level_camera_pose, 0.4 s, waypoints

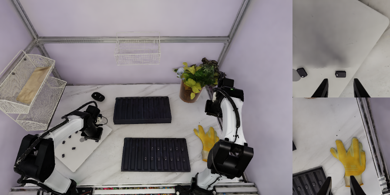R 347 692 459, 8 96 28, 96 0 -29, 27. L -287 854 397, 1 100 7, 98 0 -18, 34. Camera 905, 0 77 63, 100 0 0
R587673365508596528596500471027 L428713349501600507598500482034

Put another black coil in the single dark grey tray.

R587673365509596528596500471027 L428720348499600499599501484034
